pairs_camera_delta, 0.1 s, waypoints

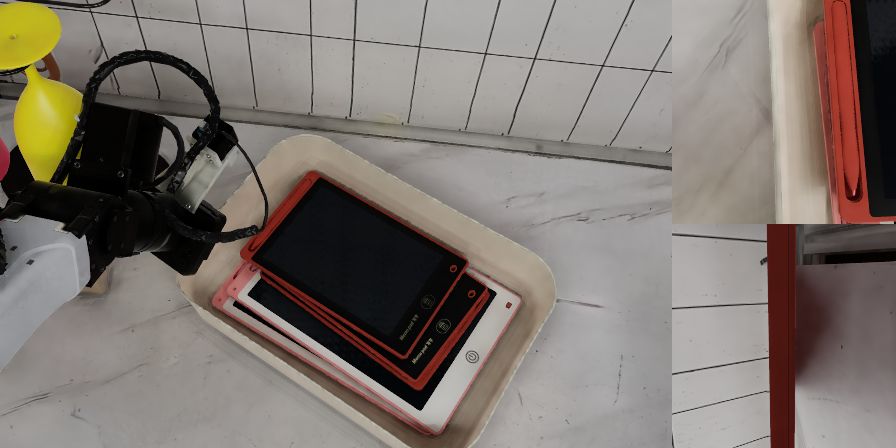R 510 66 735, 26 -46 85, -7 87 49, 5. L -141 0 797, 34 2 94, 81 51 -30, 3. Camera 766, 1 -51 -86

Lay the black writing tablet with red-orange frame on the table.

R: position x=-1 y=+4 z=-1 rotation rx=-0.2 ry=-0.4 rz=+0.8 grip=-5 | L: position x=-1 y=+0 z=+0 grip=-3
